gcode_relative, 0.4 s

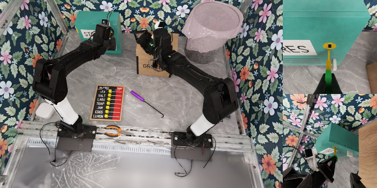R 408 3 304, 76 61 -23, 15 -49 -86, 56. L 477 179 194, 81 1 -59, 0 -100 -1, 8. Camera -197 -49 878, 46 3 -89, 7 -100 0

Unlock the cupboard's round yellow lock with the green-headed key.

T1 G91 G1 X0.0 Y0.0 Z0.0 A0.0 B0.0 C0.0 S56.3
T2 G91 G1 X5.5 Y-2.3 Z7.2 A-1.1 B-2.2 C0.1 S0.0
